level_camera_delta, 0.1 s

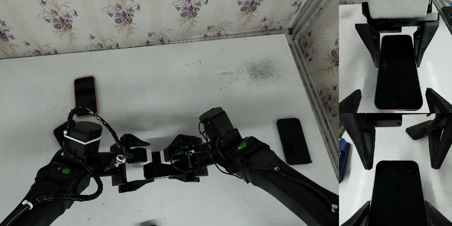R 3 668 120, -79 61 -9, -13 -3 99, 75. L -64 648 117, 83 55 14, 13 4 -99, 92. Camera 761, 0 93 37, 100 0 0

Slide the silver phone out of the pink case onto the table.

R500500500500500500481 L501509496497501500501
